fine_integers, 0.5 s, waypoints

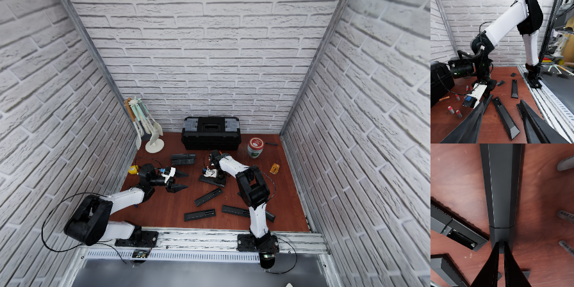R 319 -115 33, 0 3 -100, 97 -26 0, 8. L 233 61 207, 3 -100 -4, -100 -3 1, 60. Camera -112 -102 932, 63 2 -77, 3 -100 -1
31870,-11499,3309,-24747,-18993,-324,797,23324,6148,20743,12709,-12187,12031,5989

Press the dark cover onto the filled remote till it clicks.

31973,-11352,5172,-24632,-19069,-372,5987,23318,6141,20715,12713,-12188,12016,5980
